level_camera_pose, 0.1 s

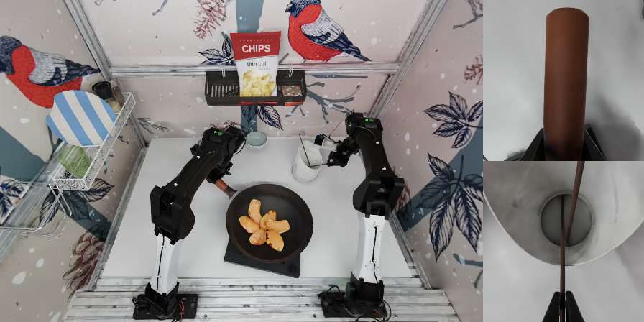R 363 746 612, -27 95 15, 49 1 87, 4. L -115 701 510, -29 94 20, 60 2 80, 31. Camera 884, -1 77 64, 100 1 0
R591687403473595515549501587004 L471675378471594520560502580031

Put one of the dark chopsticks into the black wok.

R595676401469592524542491590000 L471675378471594520560502580025
